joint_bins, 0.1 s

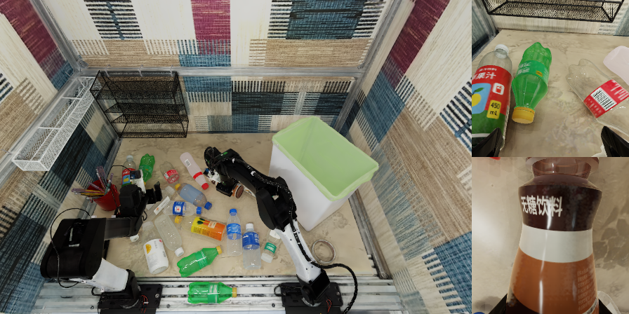R joints 39 138 121 -70 10 -24, 398 -30 37, 13 -10 -99, 87 -47 16, 56. L joints 1 89 24 40 -4 -4, 392 321 76, 89 8 -44, 10 -99 2, 93. Camera -107 -49 914, 61 -1 -79, -1 -100 0

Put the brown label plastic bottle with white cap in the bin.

128 121 137 117 129 131 83 128 128 128 128 128 128 255
